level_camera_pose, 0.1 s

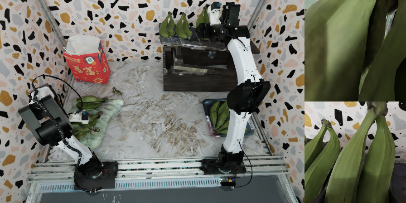R 260 486 769, -29 46 84, 96 11 27, 74. L -388 759 322, 22 91 -36, 25 -41 -88, 60. Camera 851, 0 83 56, 100 0 0
R565621442471546584596511527074 L403690330522591464525459412060

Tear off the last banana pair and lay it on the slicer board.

R565621441471546584596514526067 L402691328521589459523455414054
